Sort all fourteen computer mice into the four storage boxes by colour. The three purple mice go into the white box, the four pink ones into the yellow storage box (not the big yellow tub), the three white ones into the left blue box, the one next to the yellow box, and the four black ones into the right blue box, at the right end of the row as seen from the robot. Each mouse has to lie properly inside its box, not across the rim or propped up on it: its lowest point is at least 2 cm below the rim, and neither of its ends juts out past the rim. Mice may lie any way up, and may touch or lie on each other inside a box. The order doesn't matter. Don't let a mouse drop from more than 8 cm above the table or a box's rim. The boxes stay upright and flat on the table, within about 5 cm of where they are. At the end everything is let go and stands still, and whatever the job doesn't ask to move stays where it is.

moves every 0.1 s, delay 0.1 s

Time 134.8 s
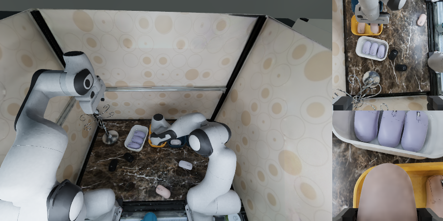C548 R482751401489599504506497600057e552631330 L412633376500600499498499400078e413611263

R508501521496497500490 L500500504
R507501518496496500490 L500500503
R506501517496496500490 L500500503
R505500512497496500490 L500500502
R504501510497496500490
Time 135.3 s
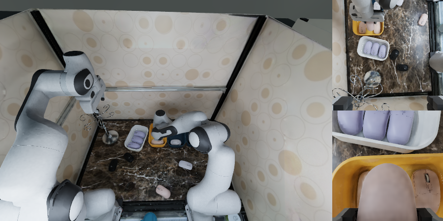C548 R485753409490599503506498600057e553635334 L412633377500600500498500400078e413611263

R504502508497496500490
R503502507497496500490
R503502507497496500490
R503502507498496500490
R503502507498496500490
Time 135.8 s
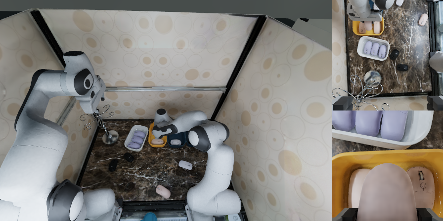C548 R486754412489599502506498600057e553637336 L412633377500600500498500400078e413611263

R503502507498496500490
R502501504498496499490
R501499502498496499490
R500498500498496499490
R499496499498495499490
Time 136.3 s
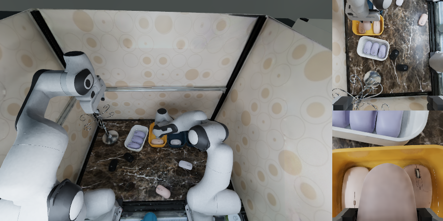C548 R487756414489599502506499600057e553639338 L412633377500600500498500400078e413611263

R499496499498495499490
R499496499498495499490
R499496499499497500490
R498497499
R498498498
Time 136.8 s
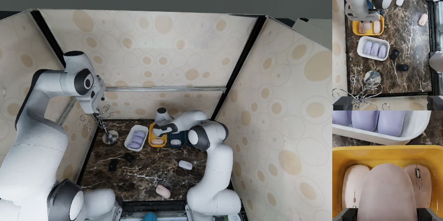C548 R487755414490600501503499600057e553639338 L412633377500600500498500400078e413611263

R499499498
hold
hold
hold
hold
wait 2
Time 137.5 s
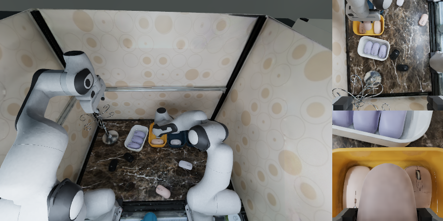C548 R487755414490600501502499600057e554639338 L412633378500600500498500400078e413611263

hold
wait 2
R498510501
R497519504
R497528506
R497533508
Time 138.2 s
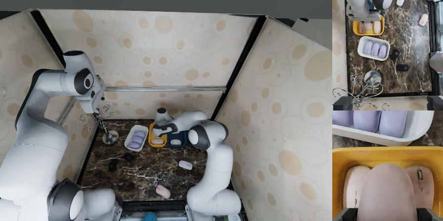C548 R487758413490599499503501600057e554641339 L412633378500600500498500400078e413611263

R498536507
R499537504
R499527504503499499490
R499516506504498498490
R498506508504498498514
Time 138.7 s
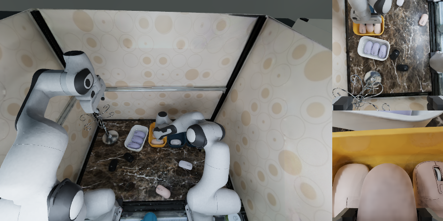C548 R487769412488599496504504600057e553646343 L412633378500600500498500400078e413611263

R498501509505498498509
R499500509505498498509
R499501507504498497500
R500502505503499498500
R500503503
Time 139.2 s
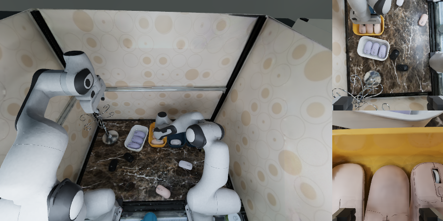C548 R487768414489599499502501600066e552646344 L412633378500600500498500400078e413611263

R500502502
R502483497
R503464493
R503446495500501498500
R503432496499501496500
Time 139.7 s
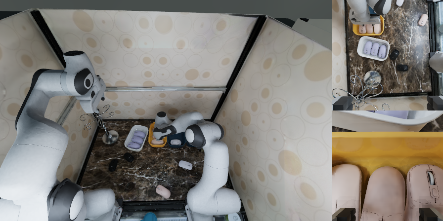C548 R486765415489599501501499600066e552644342 L412633378500600500498500400078e413611263

R506425493498501493511
R506424490497502493511
R506426488497502493508
R506429487496502493500
R506449486496502496500
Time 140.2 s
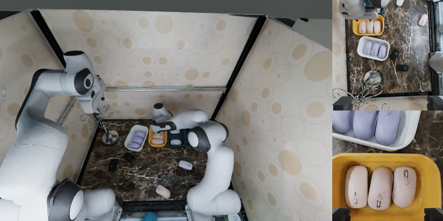C548 R486740417499600503501497600077e552634333 L412633378500600500498500400078e413611263

R505469486496502498500
R504486486495502500500
R504496486495502501500
R503498486495502502500
R503498487495502502500
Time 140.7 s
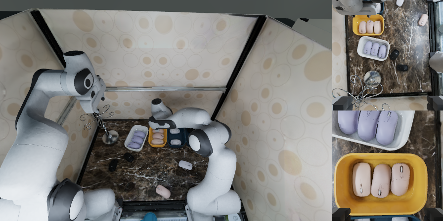C548 R487733417501600503502497600077e551630329 L412633378500600500498500400078e413611263

R503498488496501501500
R503497491
R502496493
R502495496
R502496498
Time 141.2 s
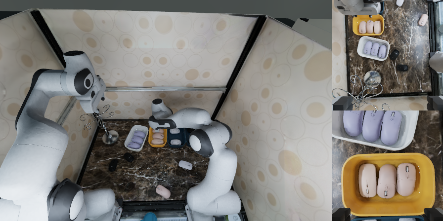C548 R487733414500600500504500600077e552630328 L412633378500600500498500400078e413611263

R501498499
hold
hold
R499502502
R499501502
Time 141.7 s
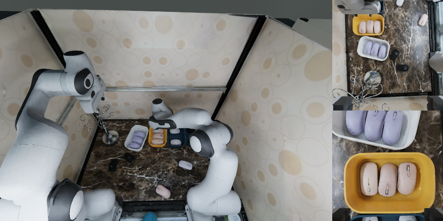C548 R488732413501600500502500600077e551629327 L412633377500600500498500400078e413611263

R499501502
R499501502
R499501502
R499501502
R499501502
R494502501500498501500e498503503
R479505497500492501500e492506506
R455510491500483502500e482511509
R427516481499473503500e469517513
R401524471499463503500e455525516
R383532460499456503500e442532517
